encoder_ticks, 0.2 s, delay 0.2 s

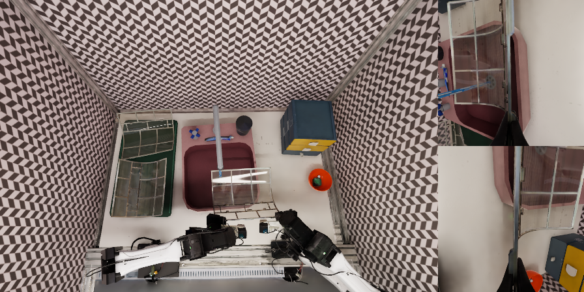R joints 45 38 48 -70 10 -54, 140 -210 185, 48 23 -85, 87 4 50, 0. L joints -79 74 66 -53 -22 23, 127 14 201, 45 -36 -82, -88 0 -48, 1. Camera 89 27 1150, 35 0 -94, -1 -100 0
2555,2478,2599,1257,2165,1432,0,1147,2893,2801,1445,1792,2309,1

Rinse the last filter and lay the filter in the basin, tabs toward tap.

2768,2645,2636,1363,2255,1593,0,1154,2721,2708,1349,1765,2277,0
